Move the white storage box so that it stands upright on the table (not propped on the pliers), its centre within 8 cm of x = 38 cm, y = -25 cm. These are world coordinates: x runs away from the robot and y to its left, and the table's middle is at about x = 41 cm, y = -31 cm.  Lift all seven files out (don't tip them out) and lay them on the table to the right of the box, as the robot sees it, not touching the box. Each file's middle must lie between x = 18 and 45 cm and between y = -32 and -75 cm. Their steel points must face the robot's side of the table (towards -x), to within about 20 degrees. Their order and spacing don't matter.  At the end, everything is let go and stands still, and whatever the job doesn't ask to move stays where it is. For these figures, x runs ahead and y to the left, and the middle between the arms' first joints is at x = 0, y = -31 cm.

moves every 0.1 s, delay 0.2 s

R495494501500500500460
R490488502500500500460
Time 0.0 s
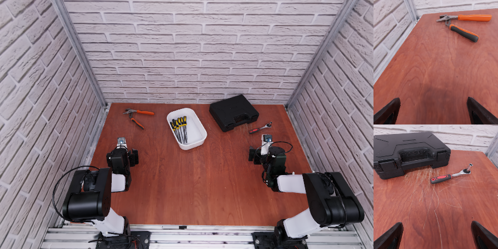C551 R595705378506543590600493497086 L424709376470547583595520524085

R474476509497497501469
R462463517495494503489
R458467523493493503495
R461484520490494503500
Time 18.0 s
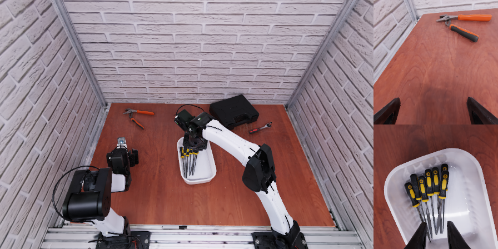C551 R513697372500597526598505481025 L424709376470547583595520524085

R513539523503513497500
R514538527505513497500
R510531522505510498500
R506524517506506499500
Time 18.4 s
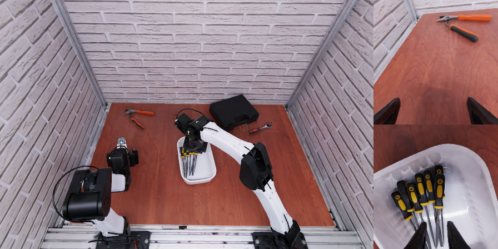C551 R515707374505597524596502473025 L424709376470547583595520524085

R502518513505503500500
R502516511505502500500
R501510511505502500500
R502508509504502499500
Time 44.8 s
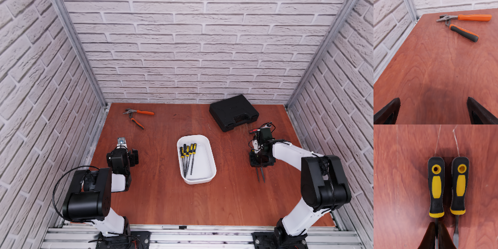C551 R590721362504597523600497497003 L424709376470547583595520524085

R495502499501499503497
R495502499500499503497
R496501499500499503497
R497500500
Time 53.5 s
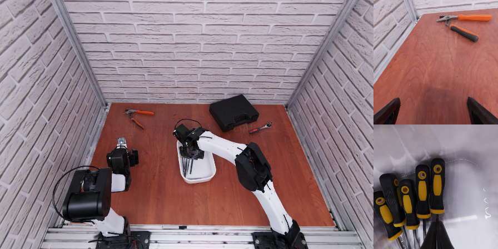C551 R512719373503596527599502484000 L424709376470547583595520524085

R502499496497500500500
R502493496497500500500
R503475496
R503457497
R506442498
R510434498
R514444495
R515451495
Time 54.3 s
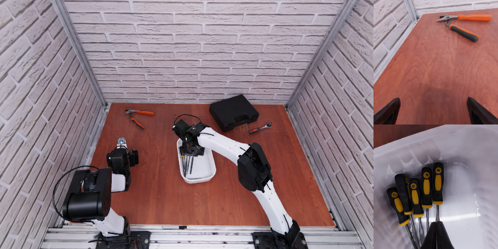C551 R512711373503596527599501484000 L424709376470547583595520524085

R511461495
R507469496
R503474497501498503500
R501474499501498504500
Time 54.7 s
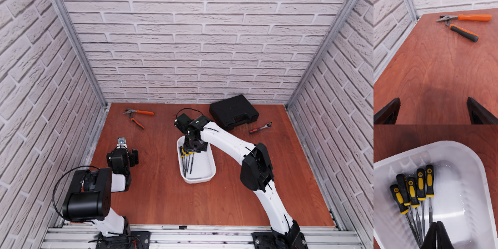C551 R515704373506597524599498483000 L424709376470547583595520524085

R500474500502499504500
R500474500502499504500
R500477501502499504500
R500483501502499503500
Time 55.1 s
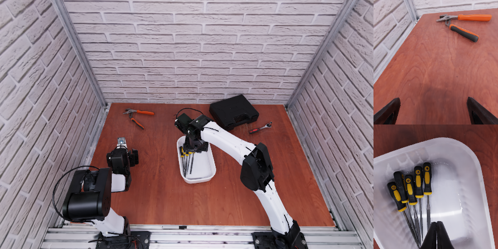C551 R516702372506597523599498484000 L424709376470547583595520524085

R500493501
R499502500
R499506500
R499506500
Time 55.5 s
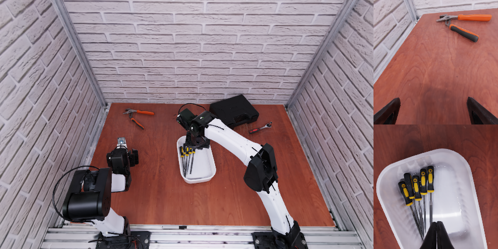C551 R516696372502597526599502484000 L424709376470547583595520524085

R499505500
R499505500
R499505500
R499505500
R500505500
R500505500
R500505500
R500505500
R501505500
R501503500
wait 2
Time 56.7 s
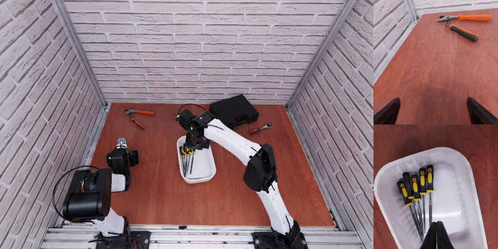C551 R516697372503597525599501485000 L424709376470547583595520524085

R497508501500500500517
R493516503500500500517
R491526504500500500513
R492531504
R492529503
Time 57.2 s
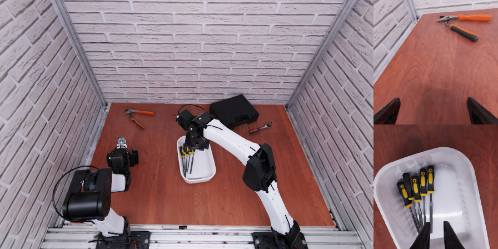C551 R516699373503597525599501485016 L424709376470547583595520524085

R491522504
R490517504
R491512503
R493511501
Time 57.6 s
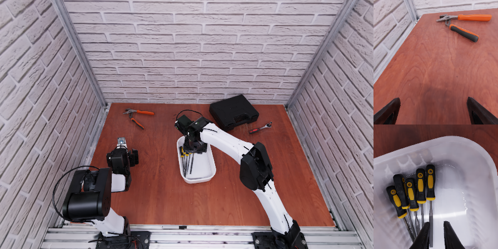C551 R515708374504597524599499485016 L424709376470547583595520524085

R494510500
R496511499
R496511499
R496512499
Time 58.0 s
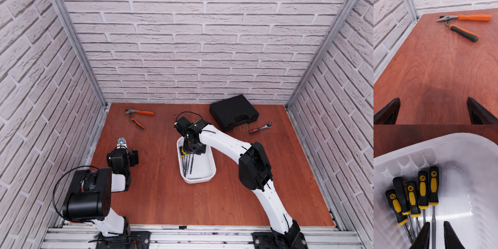C551 R514711374503597525599500485016 L424709376470547583595520524085

R496509499
R496506499
R496504499
R496502499
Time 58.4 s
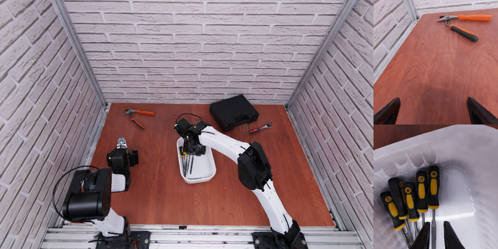C551 R514714374503597525599500485016 L424709376470547583595520524085

R497503498
R497502498
R498502498
R498501499
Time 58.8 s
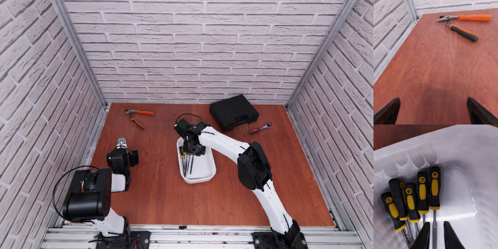C551 R513714375503597525599501484016 L424709376470547583595520524085

hold
hold
hold
hold
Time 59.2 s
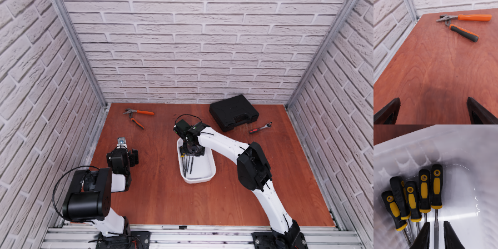C551 R513714374503597525599501484016 L424709376470547583595520524085

hold
R500505499
R500509499
R500512498
R499509499
R498508500
R498507501
